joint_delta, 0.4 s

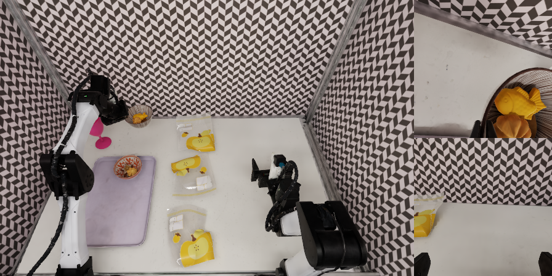R joints 1 89 14 72 -4 0, 378 -285 149, 99 9 -7, 9 -100 -1, 95. L joints -1 137 142 -61 9 -20, 587 276 176, 53 -15 -83, 21 -93 30, 5. Camera -102 -70 868, 64 1 -77, 0 -100 -1

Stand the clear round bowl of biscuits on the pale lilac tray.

L500497489500501502495
